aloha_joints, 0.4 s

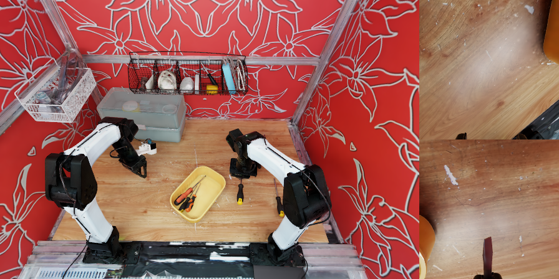R joints 27 94 74 -68 3 34, 273 -188 116, 6 -4 -100, -16 -99 3, 5. L joints -5 101 84 -83 17 32, 272 234 135, -21 -27 -94, -55 -76 34, 35. Camera -158 -47 850, 66 0 -75, 1 -100 1
[-0.084, 1.764, 1.460, -1.451, 0.298, 0.564, 0.37, 0.475, 1.644, 1.290, -1.182, 0.050, 0.600, 0.05]

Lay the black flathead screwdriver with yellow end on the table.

[-0.084, 1.764, 1.460, -1.451, 0.298, 0.564, 0.37, 0.260, 1.555, 1.176, -1.120, 0.018, 0.288, 0.00]
